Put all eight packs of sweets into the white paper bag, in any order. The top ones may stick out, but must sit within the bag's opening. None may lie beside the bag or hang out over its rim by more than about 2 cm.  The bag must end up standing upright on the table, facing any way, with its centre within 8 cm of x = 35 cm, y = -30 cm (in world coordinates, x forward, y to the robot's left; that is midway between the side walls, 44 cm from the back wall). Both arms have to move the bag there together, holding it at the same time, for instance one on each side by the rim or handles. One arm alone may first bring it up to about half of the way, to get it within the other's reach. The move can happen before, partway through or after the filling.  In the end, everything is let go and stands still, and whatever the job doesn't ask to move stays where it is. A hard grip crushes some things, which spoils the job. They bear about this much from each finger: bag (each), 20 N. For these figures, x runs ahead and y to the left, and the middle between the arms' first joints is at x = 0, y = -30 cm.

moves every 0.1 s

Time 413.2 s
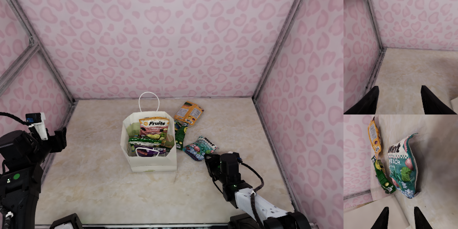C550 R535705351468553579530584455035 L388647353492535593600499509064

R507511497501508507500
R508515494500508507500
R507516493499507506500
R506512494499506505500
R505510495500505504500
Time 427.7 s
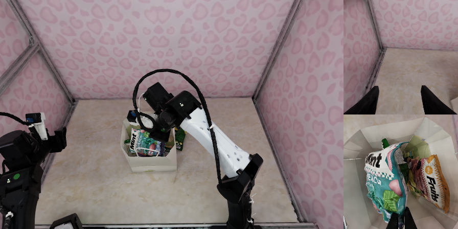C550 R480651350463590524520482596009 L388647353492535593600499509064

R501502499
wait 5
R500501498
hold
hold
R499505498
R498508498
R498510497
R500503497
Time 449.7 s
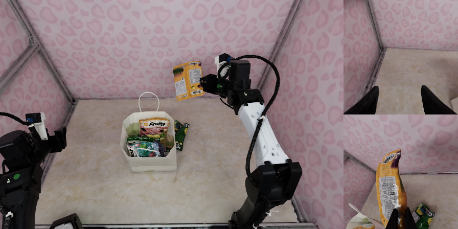C550 R526628398444537574578552534010 L388647353492535593600499509064

R484458448513482482500
R478465447512481482500
R474471447512480482500
R470480451511480482500
R467488453509481482500
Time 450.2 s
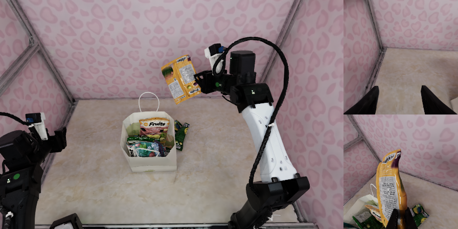C550 R516613384435536567576527559010 L388647353492535593600499509064

R476496465506486486500
R476501469506487485500
R474506472506487484500
R482505478504491487500
R475510480505489485500
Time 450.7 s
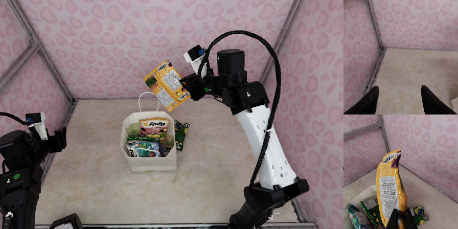C550 R504609374429538559566507575010 L388647353492535593600499509064

R473518484505489483500
R468524486506487480500
R464527484506486478500
R467529486507486477500
R469532487507486477500
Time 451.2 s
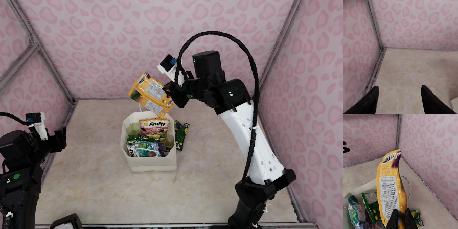C550 R489613369427547550550485586010 L388647353492535593600499509064

R479542493502488478500
R488551499497491479500
R496553503494493481500
R497554504492494483500
R498552504492494484500
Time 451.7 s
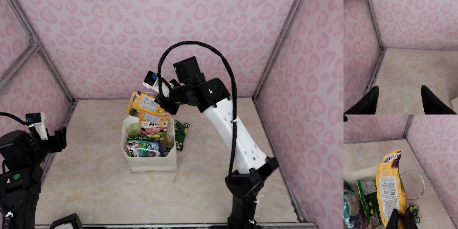C550 R483628370433562541535478591010 L388647353492535593600499509064

R499542502493495487500
R500540500492495489500
R501540499491495489500
R501538499491496490500
R501540497490496490500
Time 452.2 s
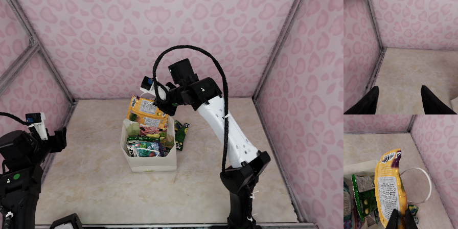C550 R481634373435566538529475592010 L388647353492535593600499509064

R501544496488497489500
R501547495487497489500
R502549495486498488500
R503551493485498488500
R504552492484498488500
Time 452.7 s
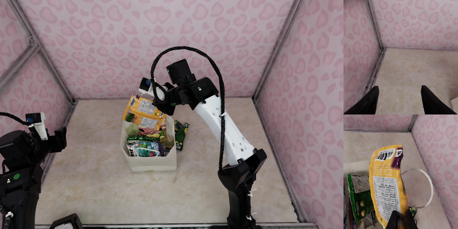C550 R479636375435567537527475593010 L388647353492535593600499509064

R505551491484498488500
R506550490484498488500
R506547489485498488500
R507544488485498488500
R507542487485499489500
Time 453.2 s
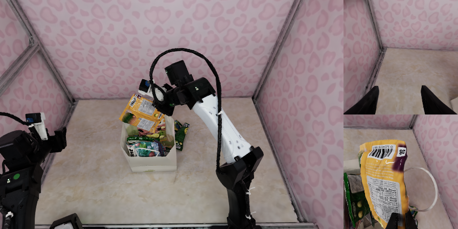C550 R479640376437569535526477594010 L388647353492535593600499509064

R508540486486499489500
R507532488489499491500
R506523489491499494500
R505517491493499495500
R504516491494499496500
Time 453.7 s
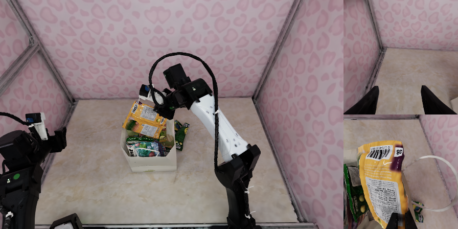C550 R480646374440575530524481595009 L388647353492535593600499509064

R504514492494499496500
R503512493495500497500
R503507493496500497500
R502505494497499498500
R501504495497499498500
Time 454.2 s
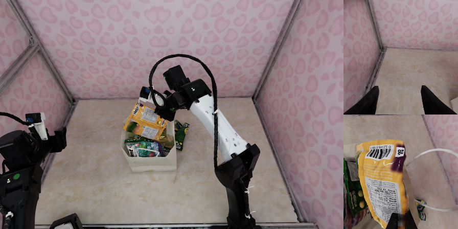C550 R481649374442577528524483596009 L388647353492535593600499509064

R500503496
R499502497
R498502498
R497502499
R497501500
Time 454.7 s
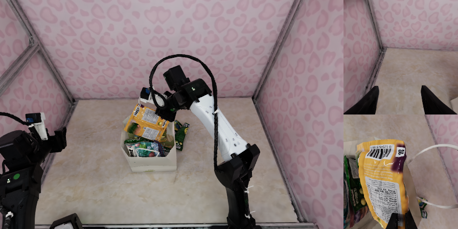C550 R482649373443578527524485596009 L388647353492535593600499509064

R497501500
R497500500
R498500499
R498500499
R498500499
R498500499
R498500500
R498500499
R501495492501500501500
R503491484502500501500
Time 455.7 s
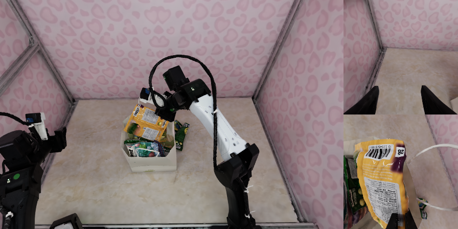C550 R481650373443578527523484596009 L388647353492535593600499509064

R506486475503500501500
R508483467503500500500
R508484465503501500500
R508486467504502500500
R507488481503503501500
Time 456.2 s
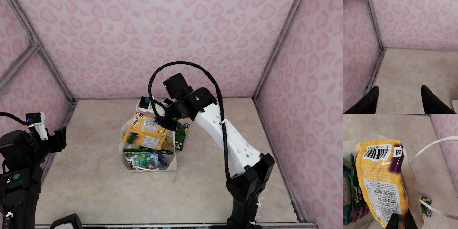C550 R482647360442577526518482597009 L388647353492535593600499509064

R507490486503505501500
R507492491504506501500
R508493490504507501500
R507492494504506501500
R506494496503507500500
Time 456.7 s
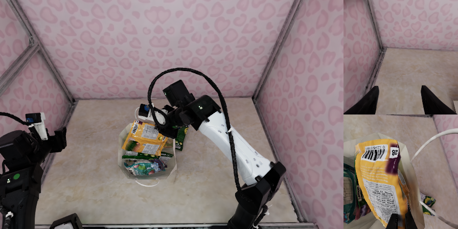C550 R482647353441577526517480596009 L388647353492535593600499509064

R506495500503507500500
R506495499503507501500
R507495499503507501500
R506495499503507501500
R506496500503508501500
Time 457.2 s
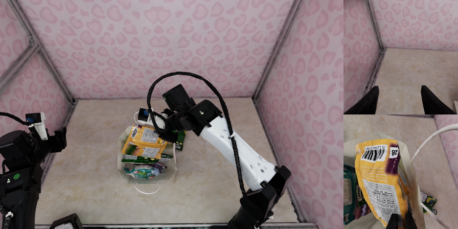C550 R482647349441576527516478596009 L388647353492535593600499509064

R506495503503508501500
R506495506502508501500
R506495508502508501500
R506495509502508501500
R506495509502508501500
R506495509502508501500
R506495509502508501500
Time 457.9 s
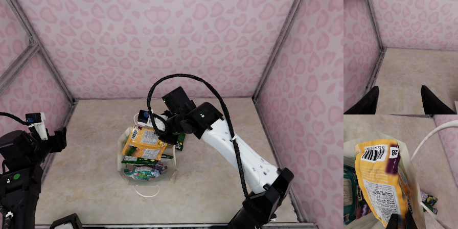C550 R482647348442576528518478596009 L388647353492535593600499509064

R505495508502507501500
R504495508502505500500
R503495506502503500500
R503495504
R502495503
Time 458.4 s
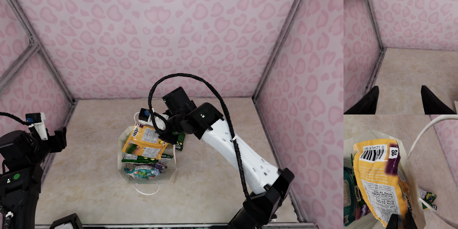C550 R483647350444576531523478595009 L388647353492535593600499509064

R501495503
R501495502
R500495501
R499495500
R499495500
